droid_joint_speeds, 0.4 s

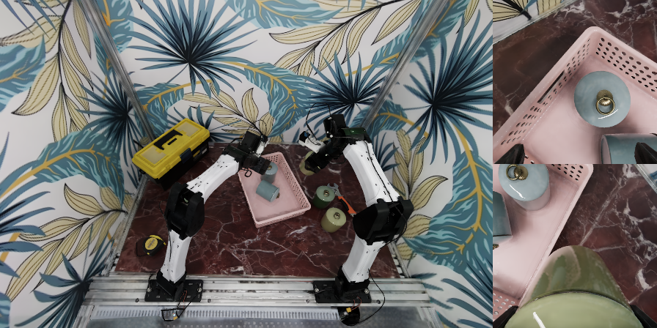R joints 7 109 118 -75 -7 -39, 432 -225 231, 36 16 -92, 70 -69 15, 79. L joints -33 121 110 -38 1 2, 475 -3 165, 53 -37 -76, -57 -82 0, 88. Camera -97 59 880, 62 -1 -79, 0 -100 2

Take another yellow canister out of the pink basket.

[-0.23, 0.55, 0.22, -0.14, -0.01, 0.06, 0.57, -0.11, 0.45, 0.56, -0.08, -0.04, -0.06, 0.00]
